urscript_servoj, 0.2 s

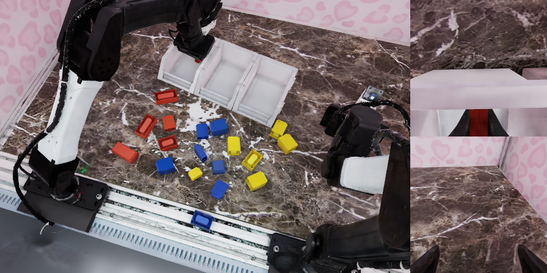R joints 1 89 18 47 18 1, 367 -350 84, 87 -30 -40, -28 -95 11, 91. L joints -23 136 112 -51 -2 -10, 482 107 35, 24 -7 -97, -21 -98 1, 15. Camera -93 -75 714, 42 11 -90, 27 -96 1
servoj([0.0203, 1.5499, 0.3167, 0.8221, 0.3222, 0.0123]) # right
rq_move(0) # right
servoj([-0.4030, 2.3700, 1.9588, -0.8976, -0.0318, -0.1757]) # left
rq_move(213) # left

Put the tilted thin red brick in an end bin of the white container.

servoj([-0.4007, 2.3751, 1.9503, -0.8897, -0.0398, -0.1765]) # left
rq_move(255) # left
